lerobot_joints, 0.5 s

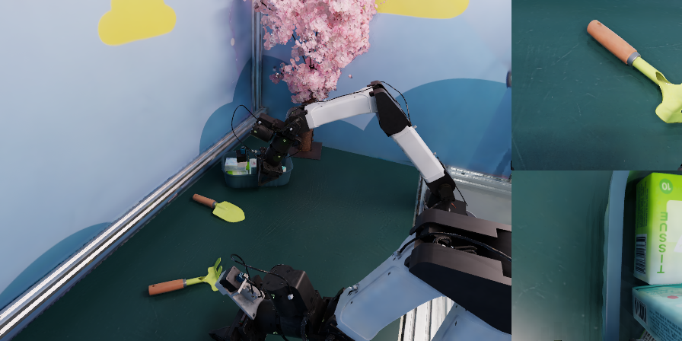R joints 18 134 113 -45 4 -20, 531 -154 52, 41 5 -91, 54 -82 20, 37. L joints 0 90 21 40 -3 -4, 376 307 59, 88 3 -47, 6 -100 4, 95. Camera 157 611 651, 38 -74 -56, -89 -46 0
{"right_j1.pos": 17.9, "right_j2.pos": 133.6, "right_j3.pos": 112.9, "right_j4.pos": -44.6, "right_j5.pos": 4.1, "right_j6.pos": -20.2, "right_grip.pos": 40, "left_j1.pos": -0.4, "left_j2.pos": 89.7, "left_j3.pos": 21.3, "left_j4.pos": 40.4, "left_j5.pos": -2.6, "left_j6.pos": -3.8, "left_grip.pos": 100}

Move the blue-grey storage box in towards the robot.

{"right_j1.pos": 17.8, "right_j2.pos": 133.3, "right_j3.pos": 112.4, "right_j4.pos": -43.4, "right_j5.pos": 4.3, "right_j6.pos": -19.5, "right_grip.pos": 0, "left_j1.pos": -0.4, "left_j2.pos": 89.7, "left_j3.pos": 21.3, "left_j4.pos": 40.4, "left_j5.pos": -2.6, "left_j6.pos": -3.8, "left_grip.pos": 100}
